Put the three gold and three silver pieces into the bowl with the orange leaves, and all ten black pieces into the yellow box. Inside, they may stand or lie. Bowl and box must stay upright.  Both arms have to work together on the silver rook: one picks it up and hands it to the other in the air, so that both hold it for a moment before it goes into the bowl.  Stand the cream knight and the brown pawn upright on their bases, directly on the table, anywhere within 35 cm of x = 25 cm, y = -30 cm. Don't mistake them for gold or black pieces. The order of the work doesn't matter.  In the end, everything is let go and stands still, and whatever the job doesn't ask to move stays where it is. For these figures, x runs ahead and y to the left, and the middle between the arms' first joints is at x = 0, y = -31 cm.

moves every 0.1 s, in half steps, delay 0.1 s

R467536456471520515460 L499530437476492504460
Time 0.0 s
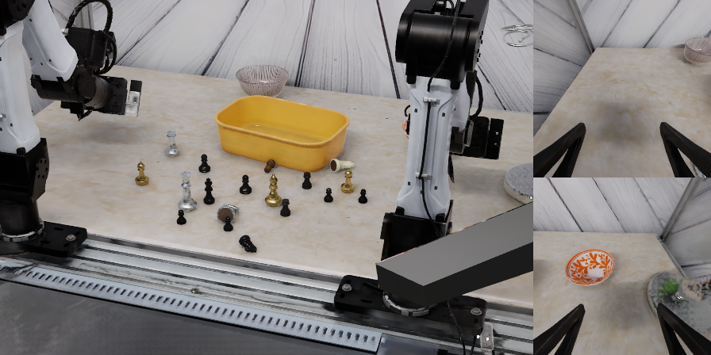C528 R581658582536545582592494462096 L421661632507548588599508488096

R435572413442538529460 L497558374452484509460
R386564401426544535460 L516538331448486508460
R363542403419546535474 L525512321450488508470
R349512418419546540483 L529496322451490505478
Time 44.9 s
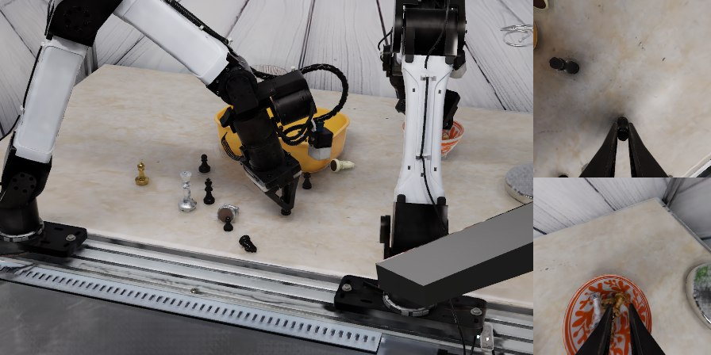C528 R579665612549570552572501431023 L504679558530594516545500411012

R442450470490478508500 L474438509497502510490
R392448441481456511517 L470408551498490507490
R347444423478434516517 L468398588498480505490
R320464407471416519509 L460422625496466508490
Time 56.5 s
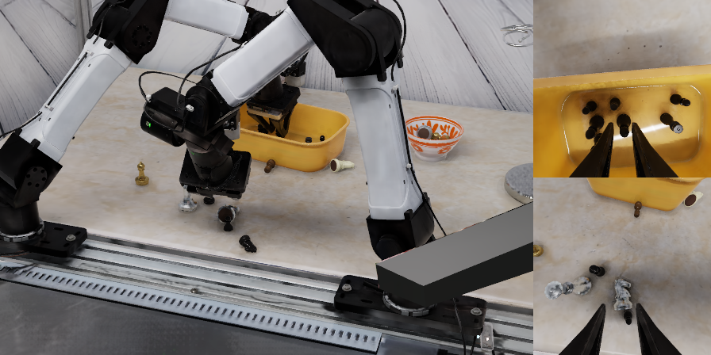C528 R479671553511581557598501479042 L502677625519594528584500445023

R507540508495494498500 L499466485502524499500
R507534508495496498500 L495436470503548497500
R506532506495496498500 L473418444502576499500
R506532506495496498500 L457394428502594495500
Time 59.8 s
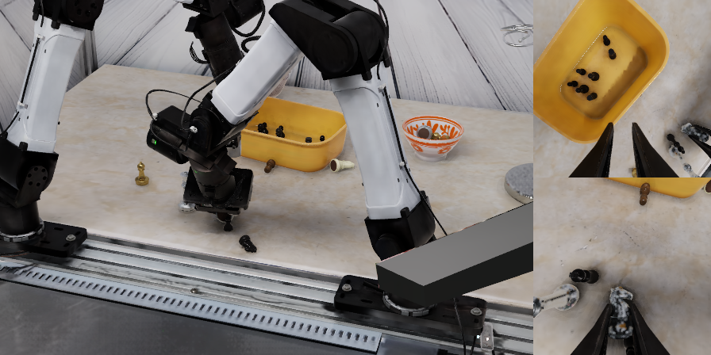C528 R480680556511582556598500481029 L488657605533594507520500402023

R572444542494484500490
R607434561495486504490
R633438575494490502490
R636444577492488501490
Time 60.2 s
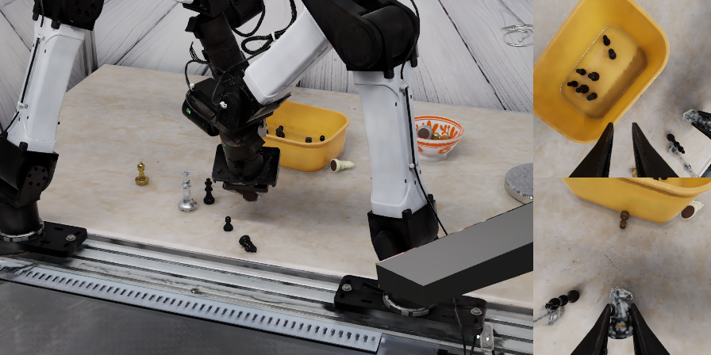C528 R498671567511584554598500481029 L488657605533594507520500402023

R632460572487486500490 L474506463498482511516
R633472567483484500490 L445508424495466521516
R630472566484484502490 L423506381492456531509
R626460574484484504490 L426486354492454531500
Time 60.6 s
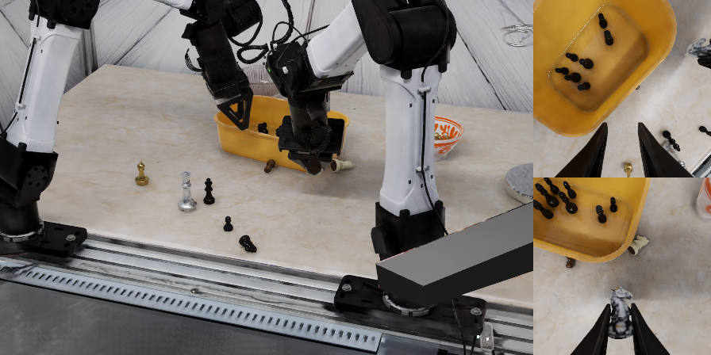C528 R524667579513588547597498478029 L482661596524597506530498405038

R623458577487484505490 L435488355495460527500
R624464574485484505490 L434506362494466525500
R624468572488486507490 L440540392493474522500
R621464578489488506490 L448560421493482517500
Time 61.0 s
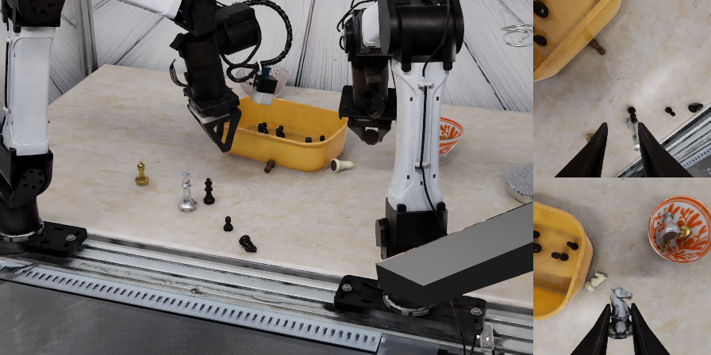C528 R550660594512590543597498476029 L474662572512599504540499409038

R609468578496490506490 L464564460496488512500
R595474576499492504490 L479560488501492508500
R570498560503492503490 L493544505505494502500
R556516554505492502490 L495542504503496503500
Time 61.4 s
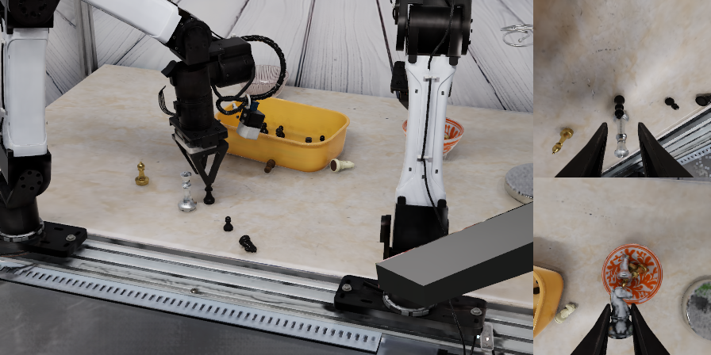C528 R569656606513589543597498474029 L470670566506600501544498410038

R528536530501494504490 L494536502
R512544521501496504490 L494532502
R499532515 L503518508504498501500
R494524513505496502490 L508508510506498498500
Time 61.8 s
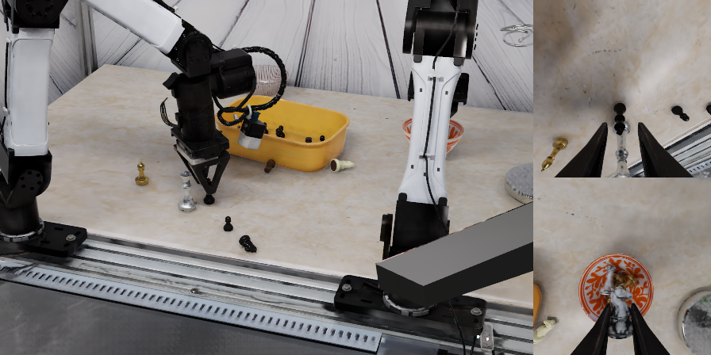C528 R575663609513590541597498475029 L470675567507600501544498410038

R491526505 L507502508
R490530502499498504490 L502502506
R490524502 L497502503
R491516505 L495504504
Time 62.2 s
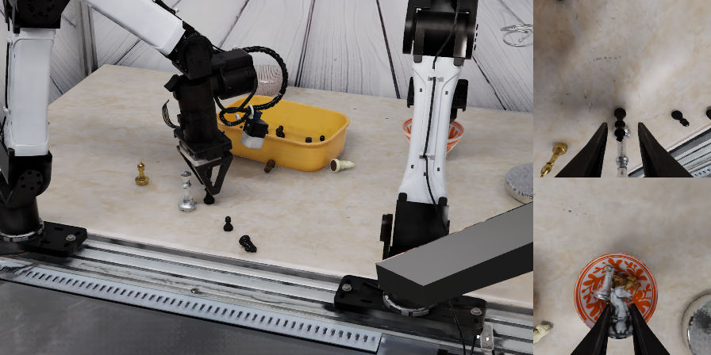C528 R575666609513591540597497475029 L472675567509600503544498410038

R491508505 L494504502
R491504505 L494504502
R491504505 L496502501
R492504507
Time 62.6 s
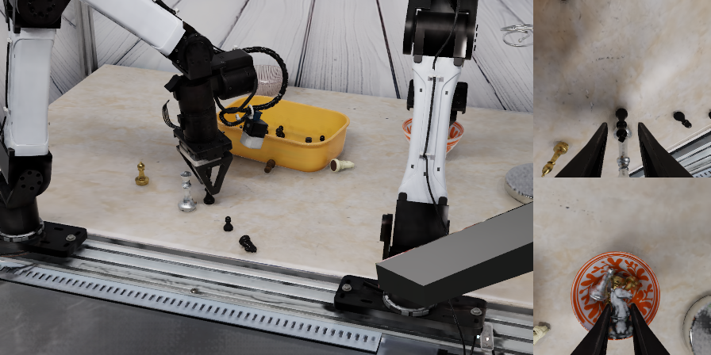C528 R575667609512591540597498475029 L471675568508600504545500411038

R493506505
R492506503
R496504499
R497504499
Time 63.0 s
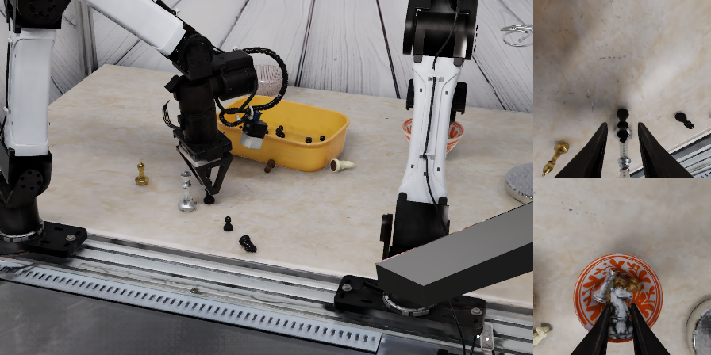C528 R574667610511590541597499476029 L471675568508600504545500411038

hold
hold
hold
R500500500500500500514 L499500498498500501461
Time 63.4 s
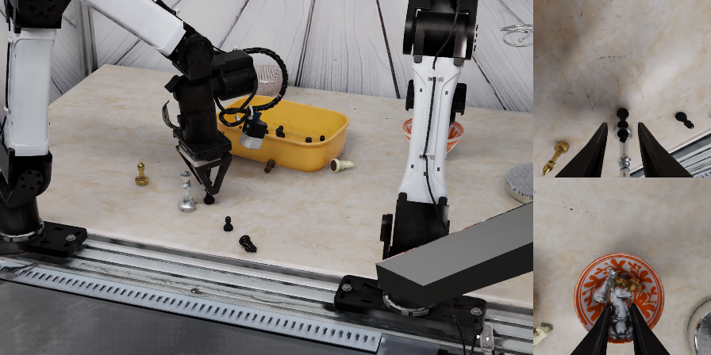C528 R574667610511590541597499476029 L471675568507600504545500411038

R500500500500500500511 L500500500498500501461
R500500500500500500509 L502500499500500500482
L502498499500500500488
R486466486502498499500 L502498499500500500488
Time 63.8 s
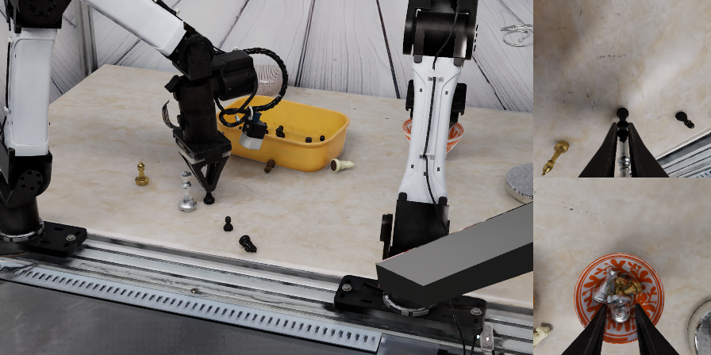C528 R574667610511590541597499476039 L471675568507600504545500411013

R471434472504496499500 L503498501500500500488
R431426438506488498507 L492470501496506506490
R396416412510480498507 L481442500491512512490
R368436388506472500505 L505408538493514505490
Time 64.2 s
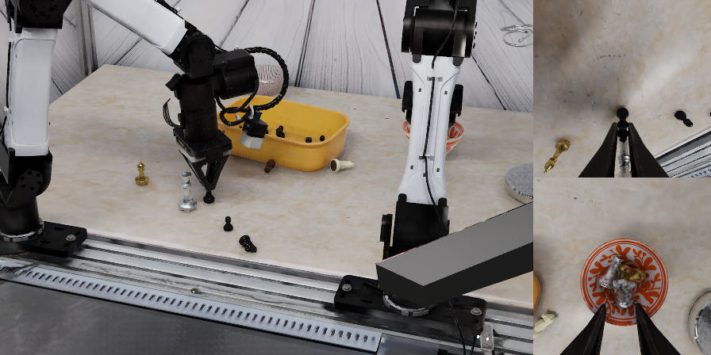C528 R566664600508591540598499481045 L471672568505600503544500410013

R365460385504468499500 L527394575495516498490
R370484381500468500500 L551402613499516492490
R372496374496468499500 L558424626501518491490
R377492376497470499500 L561464633501520491490
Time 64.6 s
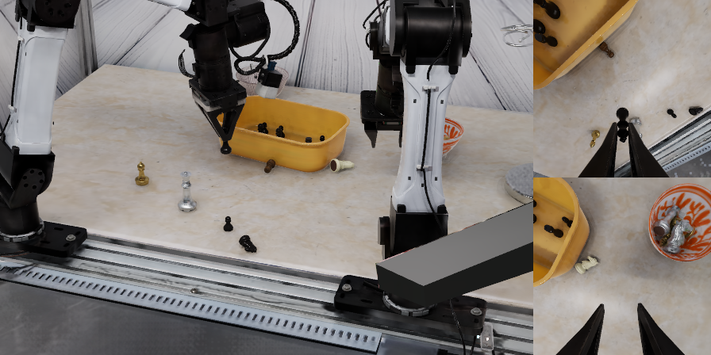C528 R546663582501593538600499498045 L480656584511599505542500409013

R379488382499470498500 L563490639501520491490
R381490381500472500500 L568524641504518488490
R385494380499474498500 L574546641507516485490
R385498380499476498500 L553572600505514490490
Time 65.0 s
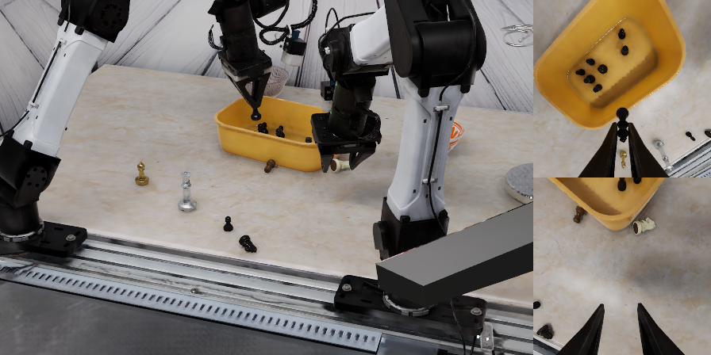C528 R523663562492593535598501520045 L492655610517598509539501408013

R384498384499478498500 L536584566502512493490
R381508388502478499500 L518570526501510496490
R379516393504478499500 L517550513502508495490
R409536412504484499500 L510536505501506496490
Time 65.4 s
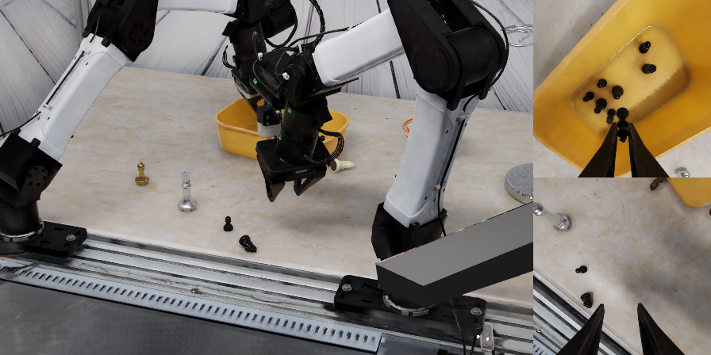C528 R498666539484594530590501544045 L496669620518598508536501407013

R435550438502492499500 L504536499
R475556477501502497500 L502532495
R492548503503504497500 L501526496
R495532517507506502500 L507508502
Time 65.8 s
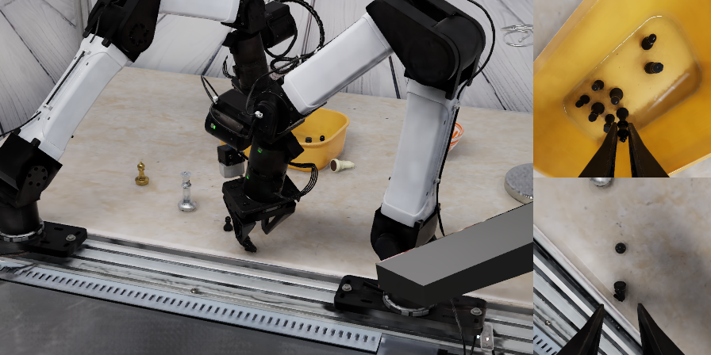C528 R491677529486596525587500550045 L495673619517598507536501407013

R496524518507504502500 L509504501501504496490
R494516519510504503500 L506504500
R492512520509504501500 L506504498
R487500524510504503500 L504504499
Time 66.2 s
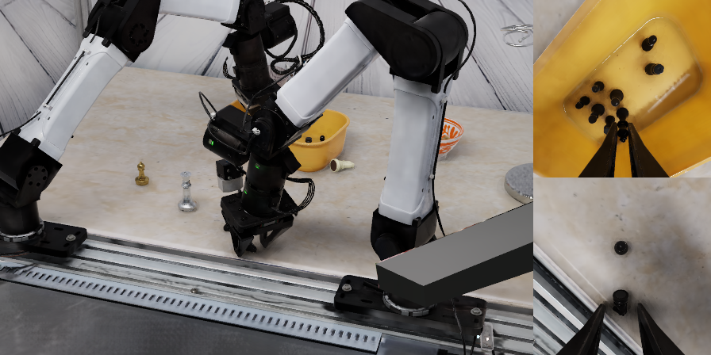C528 R490681530485595526587500550045 L496673620518598508535501407013

R484492525508504505500 L504506499
R500500500500500500500 L500500500
L500500500
R510504492
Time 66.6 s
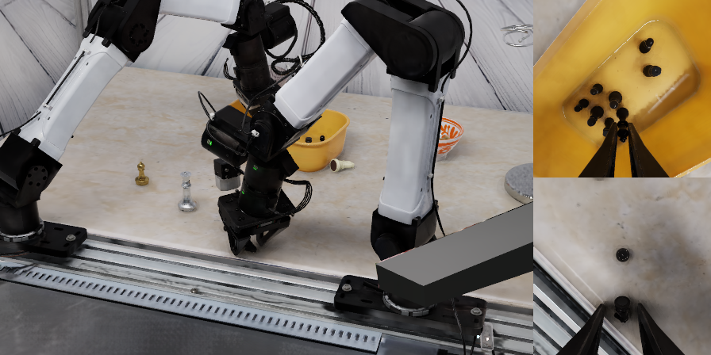C528 R489681531484595528587500550045 L496673620519598508534501406013

R510504492
R510504492
R511504494
R511504494
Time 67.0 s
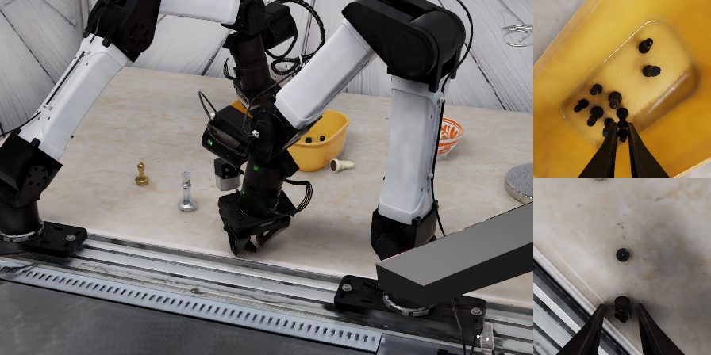C528 R489681531483595528587501550045 L496673620519598507534500406013

R511504494
R510504492
R510504492
R506500504 L498500501500498500514
R501496515 L498500501500498500513
R502496512 L498500501500498500511
R503498508
R505498502
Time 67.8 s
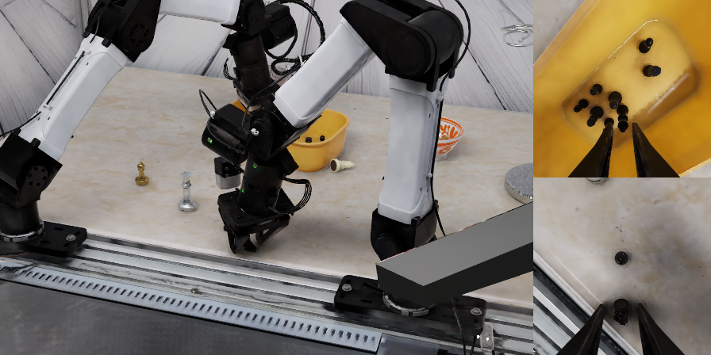C528 R488681532483595527587501549045 L496673620519598507534500406024

R505498502
R505498502
R505498502
R505498502
R504498501
R504498501499500498460
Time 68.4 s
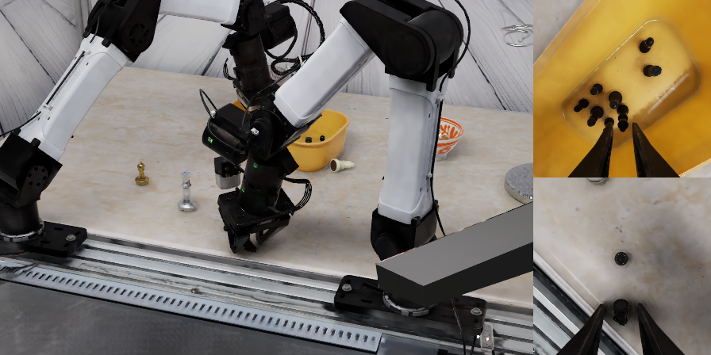C528 R488681532483595527587501550045 L496673620519598507534500406024

R504498501499500498460
R502496499499500498475
R499498498500500500485
R497498499500500500485 L503496501
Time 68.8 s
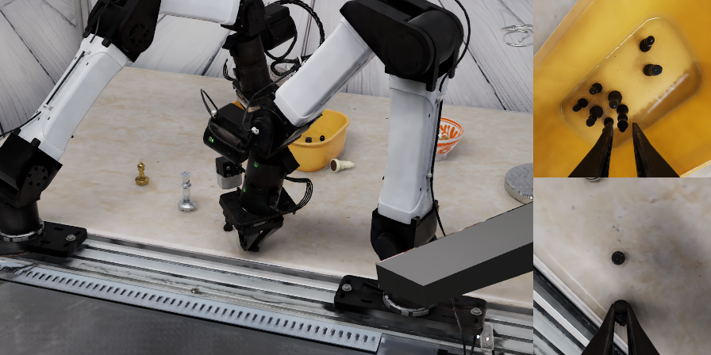C528 R489681533484595527587501549017 L496673619519598507534500406024

R497496499502500499485
R506472511500488500490 L501450504505500496500
R517446524497478499490 L500402506509500490500
R541436566497478499490 L465384481512500485513
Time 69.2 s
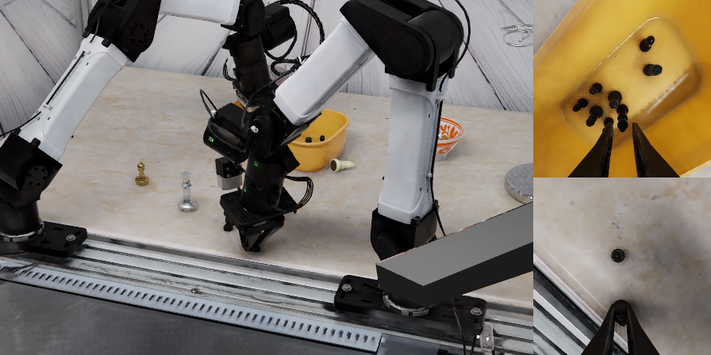C528 R490680533485596525586500551017 L496673619519598507535500406024

R560434602498480501490 L434372458515498482513
R578444623500484500490 L387400417511494483507
R584452623498482501490 L374434405509490484500
R572458623496482499490 L377474387508482487500
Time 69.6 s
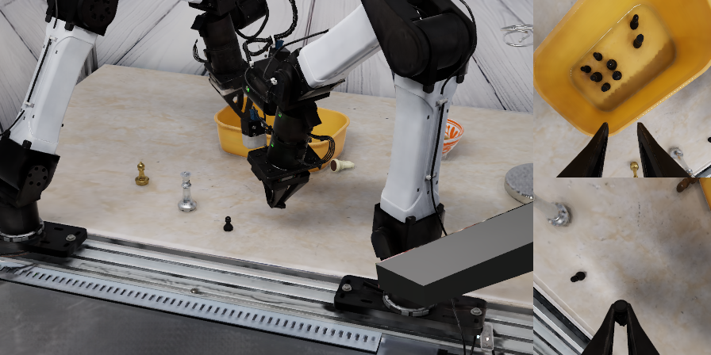C528 R502670551485596525586500551017 L481660609522597510537501407036

R561458627496482501490 L390490382507476489500
R537456633494480502490 L446488368510474488500
R522456632494482502490 L492482360512474485500
R504458635492482501490 L550482348512482481500
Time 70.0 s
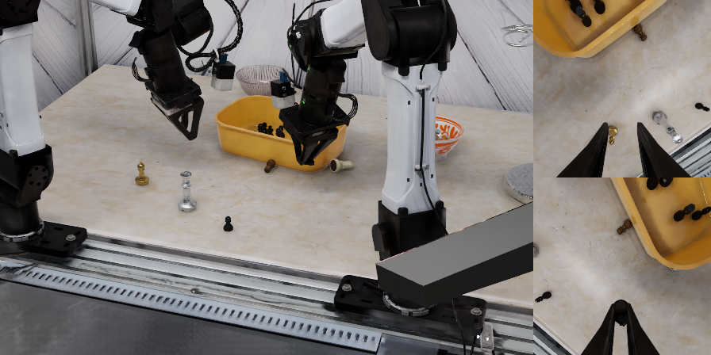C528 R513663576485596524585500553017 L462660586522597512547500412036

R491460629490484502490 L570490347508480482500
R479464654501486504490 L584510349507486483500
R474468677515490505490 L588528349505492485500
R477518655517492507490 L555560393504494492500
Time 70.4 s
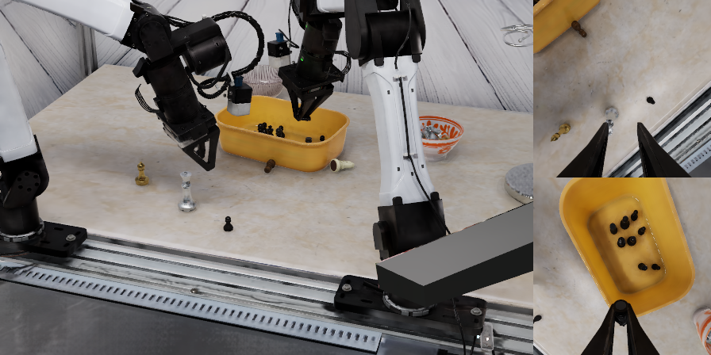C528 R511654609483595528581498558017 L474661553530595514543500410036

R482566621515494505490 L529588439503492501500
R491602552501496502490 L509584488503488503500
R493604522499498503490 L511564507504492501500
R494578506501500504490 L521538512506496494500
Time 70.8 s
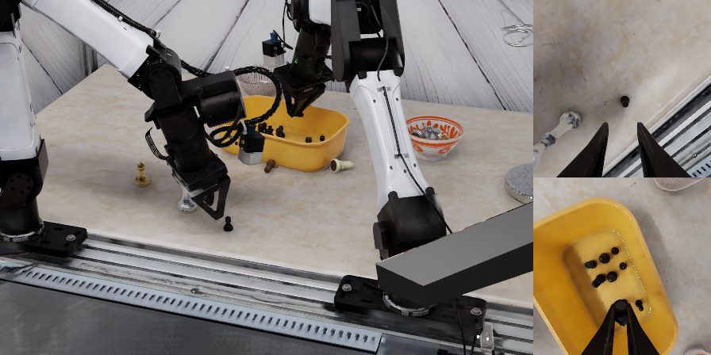C528 R510668621482594528580497559016 L474676544524596513545501411036

R494560506501500504490 L523526511505498492500
R493542509 L520522510506500494500
R495536508504500505490 L516520509504500494500
R494534502 L522506509506500494500
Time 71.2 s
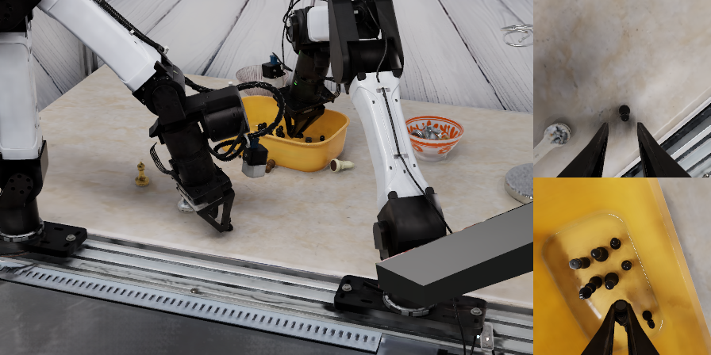C528 R510675620483595527580498560016 L477680545526596513545500411036

R496520506 L529496511505500492500
R495512508 L527492509506500494500
R496512506 L522490509504500494500
R495514504 L520488510504500494500
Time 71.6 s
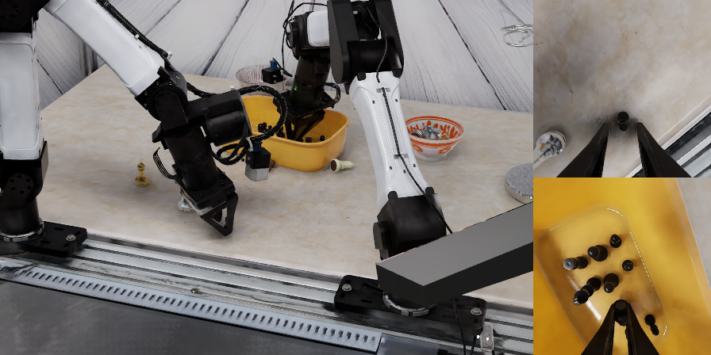C528 R510676620483595527580497560016 L478681545527595513545500411036

R495514504 L518486508504500494500
R497512503 L518488508504500494500
R498510501 L517488507505500496500
R500506500 L515488507505500496500
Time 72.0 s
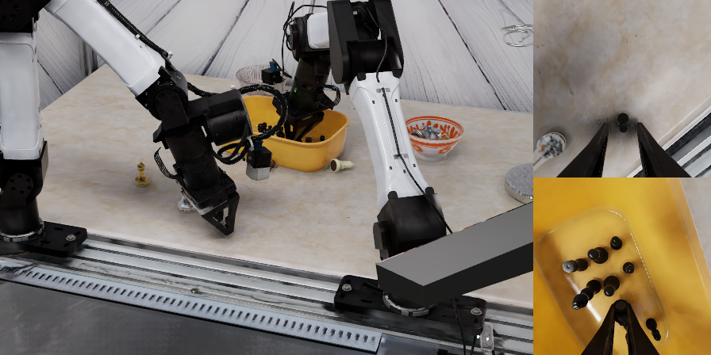C528 R509677621481594528580498560016 L479681545528595514545499411036

L510492505
hold
hold
hold
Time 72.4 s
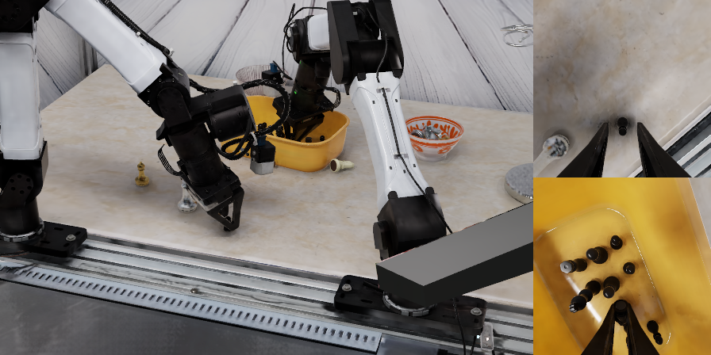C528 R509678621481594528580499560016 L481679546530594516546500411036

hold
hold
R500500500499500498515 L499502498500500500464
R500500500499500498515 L500502500500500500464
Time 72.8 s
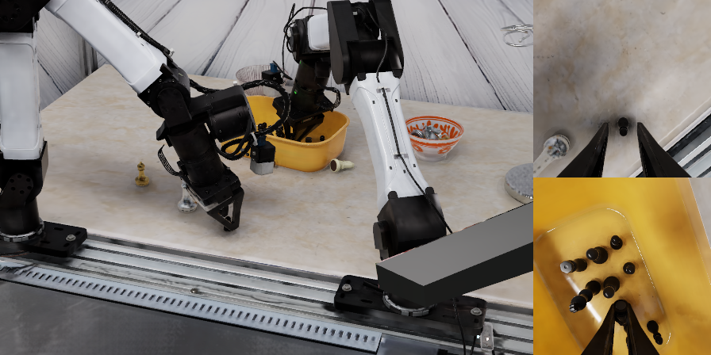C528 R509678621481594528580499560017 L481679546529594516546500411026

R500500500499500498513 L500502500500500500484
L500500500500500500492
R495444517515494507500 L500500500500500500492
R491392533529488515500 L500500500500500500492
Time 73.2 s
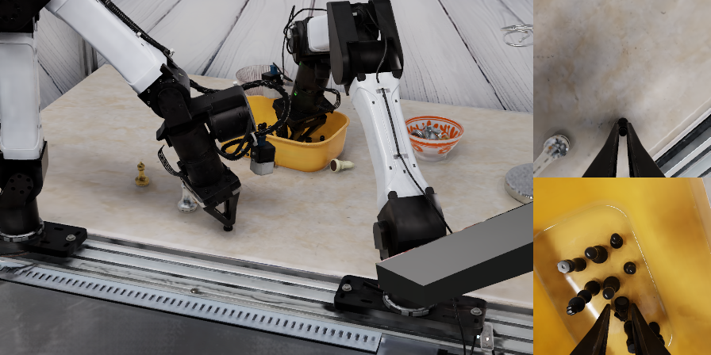C528 R509679621481594527580499560030 L481679546529594516546501411009

R517346505543482525525 L496468506499506503492
R544304474556478531525 L493436511498512507492
R578300434566476536514 L515414552499508503492
R593314428577474538500 L533404592499502498492
